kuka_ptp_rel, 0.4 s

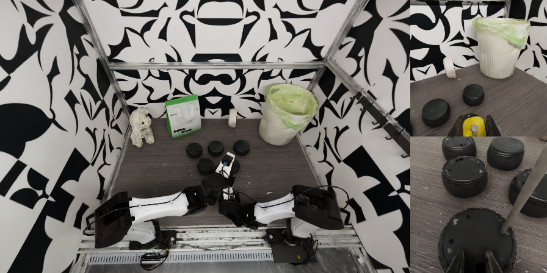R joints 76 94 30 19 49 35, 201 -13 57, 83 27 -48, 32 -95 2, 22. L joints -68 76 44 27 -37 -3, 241 -31 266, 84 -53 -11, -53 -85 -2, 22. Camera -129 98 898, 63 -3 -78, -2 -100 2

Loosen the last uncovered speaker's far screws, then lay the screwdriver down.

R: PTP_REL {A1 0.03, A2 0.11, A3 0.13, A4 -0.05, A5 0.02, A6 0.03}
R: GRIP(22.0)
L: PTP_REL {A1 -5.40, A2 8.40, A3 8.61, A4 -5.21, A5 -19.24, A6 -6.92}
L: GRIP(0.0)
